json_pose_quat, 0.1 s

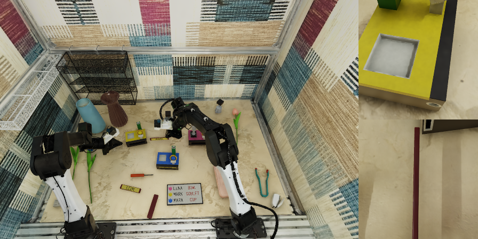R 426 -3 71, -3 55 -84, 100 5 0, 3. L 411 257 33, 32 -76 -57, -92 -39 0, 0. Camera -116 -60 887, 62 -1 -78, -3 -100 -1
{"right": {"position": [0.426, -0.003, 0.071], "rotation": [0.207, -0.662, -0.693, -0.198], "gripper": 0.003}, "left": {"position": [0.411, 0.257, 0.033], "rotation": [0.257, 0.738, -0.489, 0.387], "gripper": 0.000}}

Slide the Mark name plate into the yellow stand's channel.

{"right": {"rotation": [0.208, -0.662, -0.693, -0.197], "gripper": 0.000}, "left": {"position": [0.418, 0.249, 0.039], "rotation": [0.248, 0.739, -0.515, 0.355], "gripper": 0.041}}
